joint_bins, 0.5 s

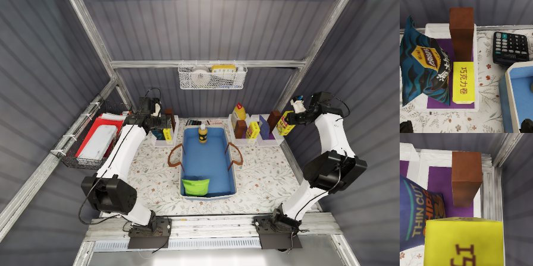R joints -23 110 113 -54 -10 -21, 477 -466 260, 64 -6 -77, 1 -100 9, 36. L joints -6 95 96 -46 -4 -2, 459 269 281, 71 -2 -71, -3 -100 0, 88. Camera -50 61 797, 63 -1 -77, -2 -100 -1

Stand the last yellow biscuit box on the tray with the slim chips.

127 129 115 142 123 129 81 128 128 128 128 128 128 255
